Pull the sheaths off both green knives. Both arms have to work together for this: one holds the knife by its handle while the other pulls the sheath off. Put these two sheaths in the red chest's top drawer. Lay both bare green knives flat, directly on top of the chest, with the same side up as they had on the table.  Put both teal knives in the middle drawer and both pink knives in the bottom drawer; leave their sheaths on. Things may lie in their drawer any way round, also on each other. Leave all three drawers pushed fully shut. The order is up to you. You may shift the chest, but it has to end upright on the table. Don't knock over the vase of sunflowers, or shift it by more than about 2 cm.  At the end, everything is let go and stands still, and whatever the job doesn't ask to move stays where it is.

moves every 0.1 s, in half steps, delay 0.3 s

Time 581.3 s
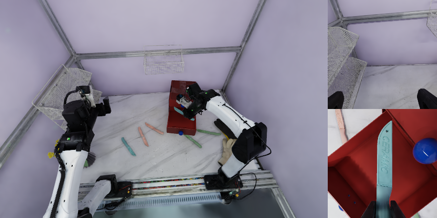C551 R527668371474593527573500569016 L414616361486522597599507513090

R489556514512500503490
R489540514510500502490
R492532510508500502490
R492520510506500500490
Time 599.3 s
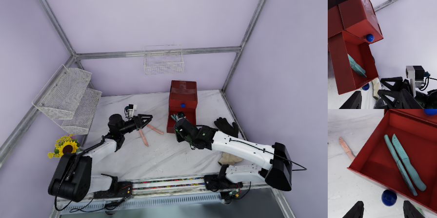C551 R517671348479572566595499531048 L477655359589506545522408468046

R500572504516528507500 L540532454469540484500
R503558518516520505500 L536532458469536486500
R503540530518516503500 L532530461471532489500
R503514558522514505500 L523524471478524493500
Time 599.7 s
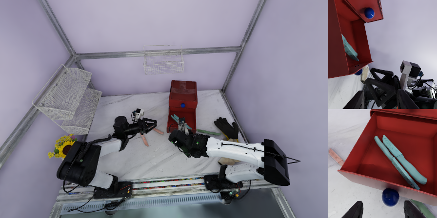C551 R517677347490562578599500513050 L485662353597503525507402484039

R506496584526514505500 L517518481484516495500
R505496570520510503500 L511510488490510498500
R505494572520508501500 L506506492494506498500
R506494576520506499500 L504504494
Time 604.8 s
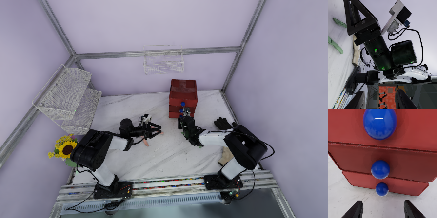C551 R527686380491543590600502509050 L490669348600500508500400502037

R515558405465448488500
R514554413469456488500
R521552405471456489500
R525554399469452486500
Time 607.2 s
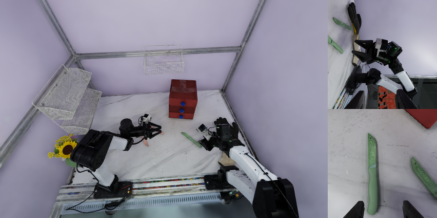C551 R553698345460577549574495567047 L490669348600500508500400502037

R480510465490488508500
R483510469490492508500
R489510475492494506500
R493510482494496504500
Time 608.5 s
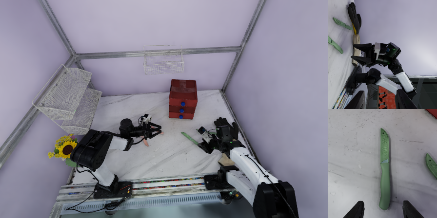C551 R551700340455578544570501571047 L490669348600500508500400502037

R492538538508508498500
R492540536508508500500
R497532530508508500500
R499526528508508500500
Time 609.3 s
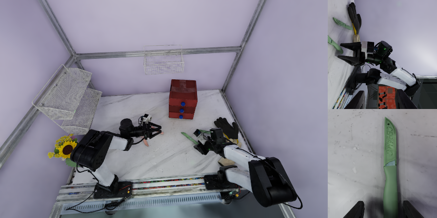C551 R547712342453578541569503572047 L490669348600500508500400502037

R512516509502508496500
R512518501498508496500
R514518497494508496500
R516518495494508494500
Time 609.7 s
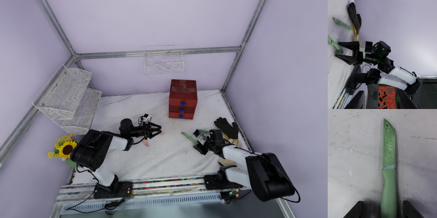C551 R546713344453576544569501573047 L490669348600500508500400502037

R516518495492508494460
R516518495492508494460
R516518495492508494473
R516518495492508494484
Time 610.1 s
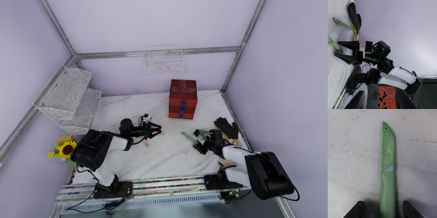C551 R546713345452575545569500573037 L490669348600500508500400502037

R516518495492506494484
R516518493492506494484
R515514479486506493490
R516510467478506491490
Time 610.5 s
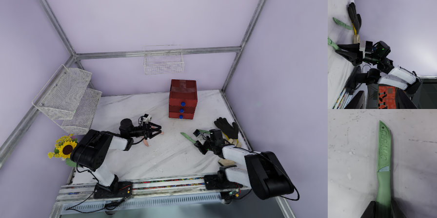C551 R546713345452575545569500573017 L490669348600500508500400502037

R512480467478502491490
R505452470480498493490
R493424478488488495490
R477400489496478500490
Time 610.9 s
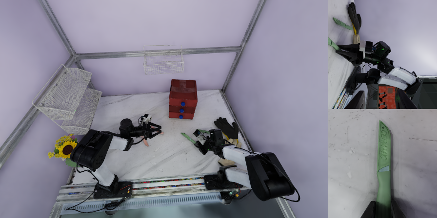C551 R547713344453577544569501572017 L490669348600500508500400502037

R456386492502466502490
R442382489504456504490
R433382483504450504490
R431382479504446506490
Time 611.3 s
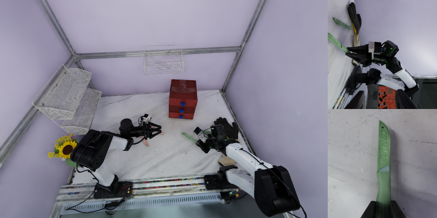C551 R546702342454580538566503575017 L490669348600500508500400502037

R431388479502446506490
R433394477502446506490
R439404477502452506490
R445414477502456506490
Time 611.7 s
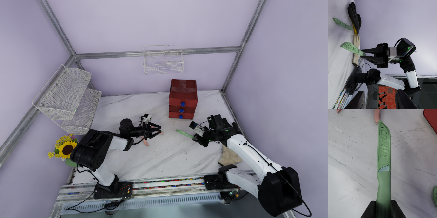C551 R538687342447580530550501586017 L490669348600500508500400502037

R463440482500470506490
R477462485500480506490
R489478487500488506490
R488478491502492506490
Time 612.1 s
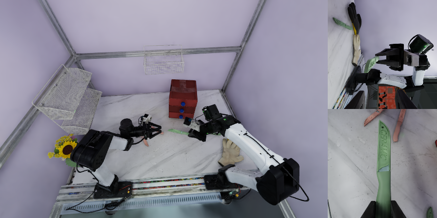C551 R529672340442580516528501596017 L490669348600500508500400502037

R486476495504492508490
R486474499506494508490
R486476501506494508490
R490482502504496506490
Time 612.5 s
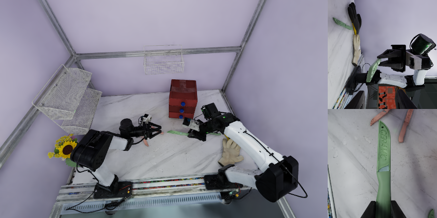C551 R528671339442581512524502597017 L490669348600500508500400502037

R494490500
R498494500
hold
hold
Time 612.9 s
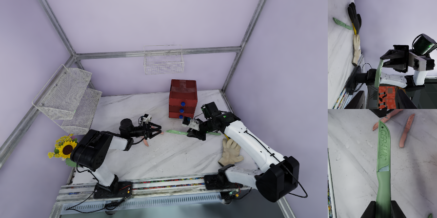C551 R527669339439579512521502598017 L490669348600500508500400502037

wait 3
L506498502
L514498505502498498500
L530500503
L542500504
L546494504502498496500
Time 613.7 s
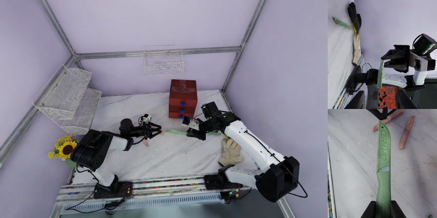C551 R527668339439578512521502598017 L491669347600500507500400502037

L548488506504498496500
L542484508504498496500
L538482506504498496500
L528484505504498496500
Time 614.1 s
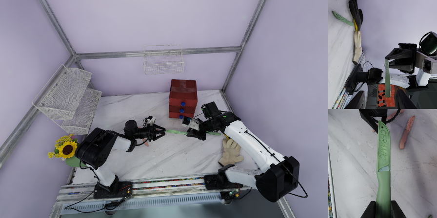C551 R527668339439578512521502598017 L497672345600501505501400504037

L520486505
L512486509
L506484510
L503484512504498496462
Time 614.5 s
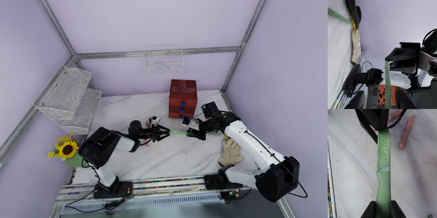C551 R527668338439578512521502598017 L502671344600501503501400503037

L504484510504498496462
L504488510502498496485
R496498502 L502498508498498500494
R496498502 L502498508498498500494
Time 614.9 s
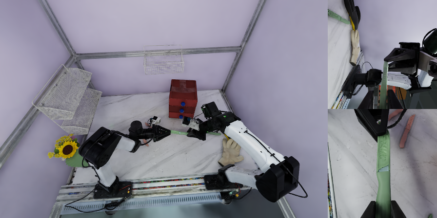C551 R527668338439579512521502598017 L504670344600500503500400501011

R496498502 L502498508498498500494
R504504498498502498490 L499500512498496500494
R512512495496504494490 L495500518498494500494
R523520489493506488490 L491500524498490500494
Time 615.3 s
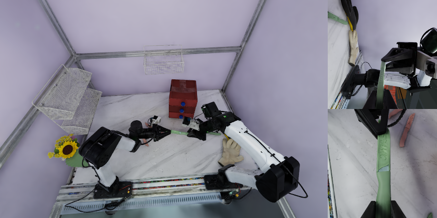C551 R527669338440579512521502598017 L504670344600499503499400501006

R533526484489508483490 L484502531498486500494
R543534478485510477490 L478502537498482500494
R553540471481510473490 L474504543498478500494
R562546465479512469490 L468504550498474500494
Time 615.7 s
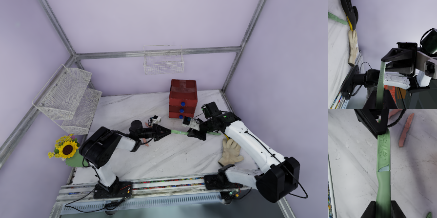C551 R528668339440579512522501598017 L504669344600499503499400501006

R572552459476514463490 L463504556498472500494
R576552454474512463490 L459506558498472502494
R583552450474512463490 L455506558498472502494
R591552446474512463490 L451506558498472502494
R597554443472512463490 L445508557496472502494
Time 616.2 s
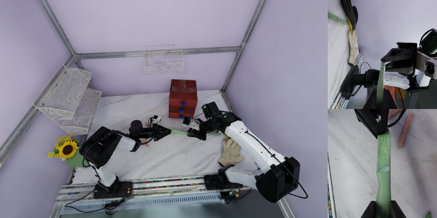C551 R528668339440579513522501598017 L504669344600499503499400501006

R605556439472512463490 L441512557496472502494
R611558435470512461490 L435518557494472504494
R617560432468512456490 L431522557492472504494
R615564431468514452490 L431524557490472504494
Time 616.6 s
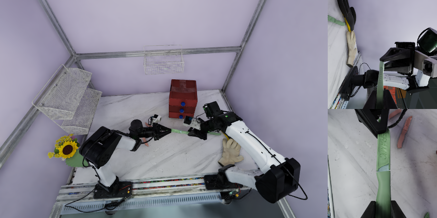C551 R528667339438577513521500598017 L504668345600498503498400499006

R612566429466516450490 L429528555488472505494
R608568429466518448490 L429528555488472505494
R614570427464518448490 L425530556488472505494
R609570431464516450490 L427530557488470505494
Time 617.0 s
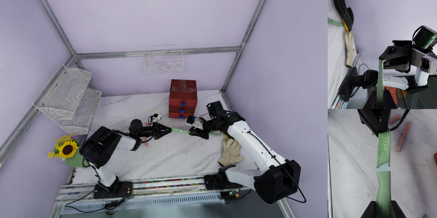C551 R530666340434574513518499598017 L505666345600497502497400497006

R599564431466512456490 L436522549492474504494
R563552435469500472490 L473504515500490500494
R552530466479508481490 L487502487500504500494
R545512490485516485490 L487502479500510500494
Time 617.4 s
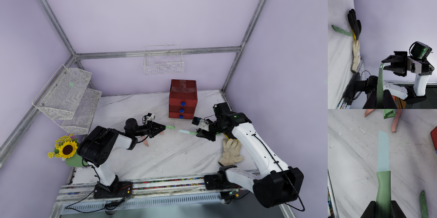C551 R540669338444581517528499596017 L496670352599499512499400502006

R529490513486524489490 L487500471502514500494
R518468535488532491490 L488500463502518500494
R514474533488530493490 L492500466502516500494
R512476539486534493490 L492498466502516500494
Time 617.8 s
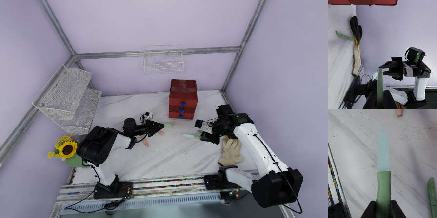C551 R546671334450586511530505595017 L494670354599500517499400503006

R510476541486538493490 L492496466504516500494
R510468549488540493490 L492494466504516498494
R507464552490540494490 L489494469504514498494
R507462556490542494490 L489492475504510498494
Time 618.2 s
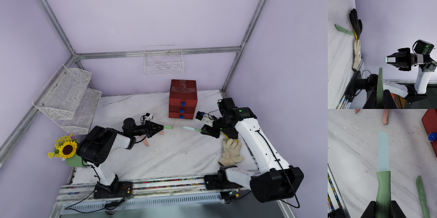C551 R546663341451585518542505591017 L493670352599500511499400503006

R507464558488542493490 L491492482504506498494
R509466561490544494490 L491492482504506498494
R509468559490544492490 L491492484506506498494
R509472557490544492490 L493492484506504498494
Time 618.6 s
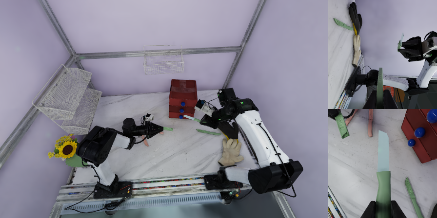C551 R545653351453584528556504583017 L493671350600500507500400504006

R509476565492546494490 L495490488506504498494
R509482570494548494490 L496488490506502498494
R511488569496546494490 L498486496
R508496578500548494490 L498490498
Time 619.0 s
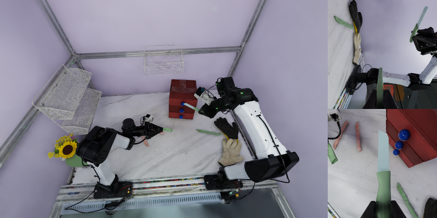C551 R543643361457582537569504572017 L492671349600500505500400504006

R508502590504550494490
R508508582504544494490
R506520590504548494490
R503530594506552494490
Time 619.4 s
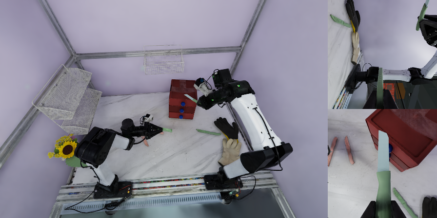C551 R542638369462582543579504561017 L492669348600499504499400502006

R504528582506546494490
R504532588506548494490
R505532594508552494490
R506526584508546494490
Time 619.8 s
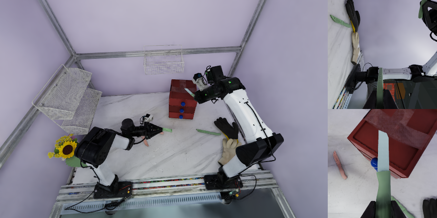C551 R539639381471581551590504544017 L492669348600499504499400501006

R504530580508544494490
R509526572506542494490
R507520570508538494490
R507522564508536492490
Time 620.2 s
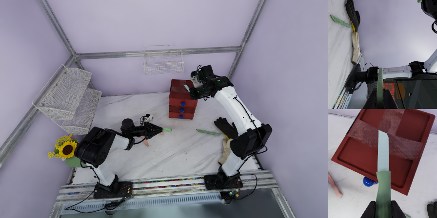C551 R537643392480580556596504528017 L492669348600499504499400501006

R512520547504528492490
R514520539504524492490
R514518537504522492490
R512518537504522490490
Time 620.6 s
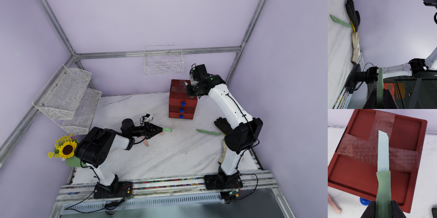C551 R535645399487579560599504516017 L492669348600499504499400501006

R510520539504522490490
R508524536502520490490
R510524535502520490490
R512522533502520490490
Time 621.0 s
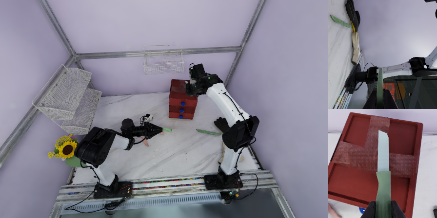C551 R535646403490578562599504510017 L492669348600499504499400501006

R513520527502518490490
R515520521502516490490
R515520517500514490490
R515518517500512490490
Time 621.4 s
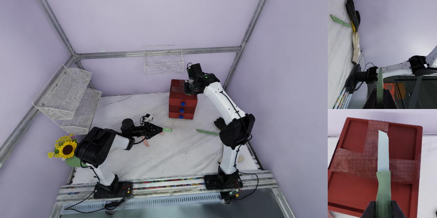C551 R534646405493578562600504507017 L492669348600499504499400501006

R515518515500512490490
R515520515500510490490
R513520513500510490490
R510514508500506492490
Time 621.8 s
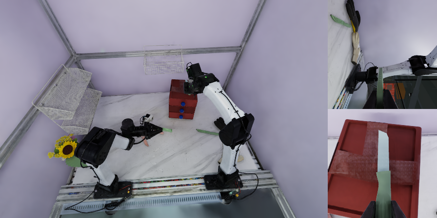C551 R534646406494577563600504505017 L492669348600499504499400502006

R508508506500504496490
R504504502
hold
hold
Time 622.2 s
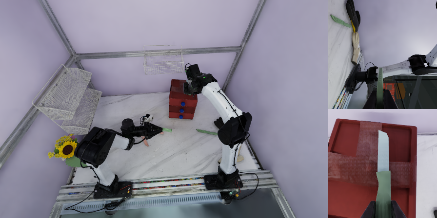C551 R535649408499578563600500501017 L492669348600499504499400502006

hold
hold
R500506504
R498510508
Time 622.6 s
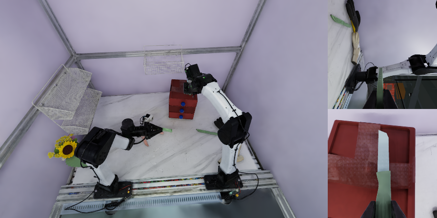C551 R536648408500577564600499500017 L492669348600499504499400502006

R495518516
R493524522
R493526524
R495526522
R497524516
R500524510
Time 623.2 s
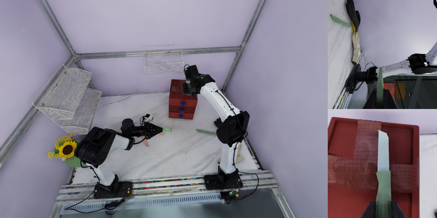C551 R535652410501578563600499500017 L492669348600499504499400502006

R502518506
R502514504
R502504502500498502524
R502498500500498502524
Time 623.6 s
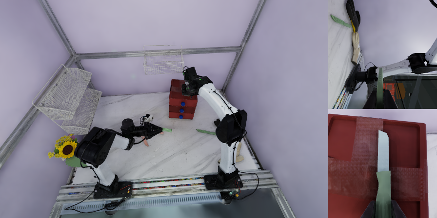C551 R534656412501578563600499500017 L492669348600499504499400502006

R504498498498498500520
hold
hold
hold
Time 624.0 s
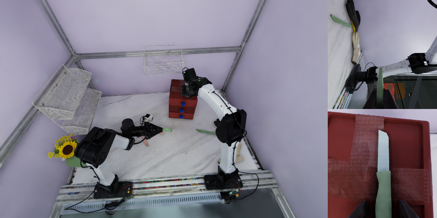C551 R534657412501578563600499500039 L492669348600499504499400502006

R502494490
R505488482494498498500
R505468474
R506448464496500498500
R496430458508502500500
R491424447516504501500
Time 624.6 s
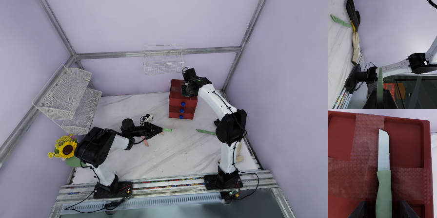C551 R534657412501578562600499500040 L492669348600499504499400502006

R479440427524506501506
R474454413530506503506
R481466429530508505500
R482484451532510506505
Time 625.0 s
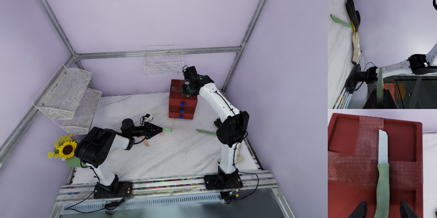C551 R533652407501578563600498501041 L492669348600499504499400502006

R484500467532510506505
R484516467530510505500
R483506475528508507500
R487490487528508509500
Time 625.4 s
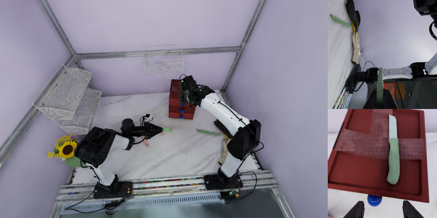C551 R529652393501572569600497502048 L492669348600499504499400502006

R492480498528508509500
R494482498524508509500
R496484496520508507500
R496484496518506507500
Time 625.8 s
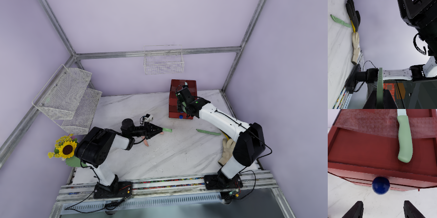C551 R526660388502568573600496501049 L492669348600499504499400502006

R498482494518506505500
R500482494516506505500
R498482494516506505500
R498482494514504507500
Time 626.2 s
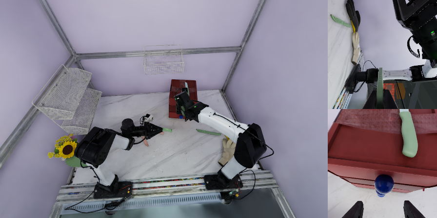C551 R525663387502565576600497500049 L492669348600499504499400502006

R500480496514504507500
R502474496512504507500
R502470498512504507500
R504470498512504505500
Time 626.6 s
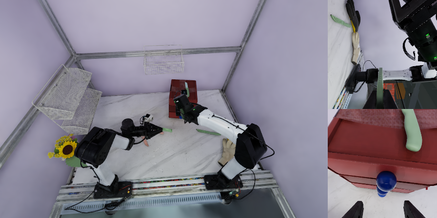C551 R524665387502563577600496500049 L492669348600499504499400502006

R504470496510504504500
R504472496510504504500
R504476496508504504500
R502486498506504502500
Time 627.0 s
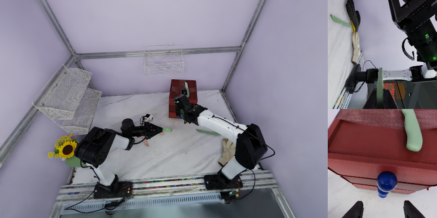C551 R524665387502562578600497500049 L492669348600499504499400502006

hold
R500506500
R500506500
R500504500
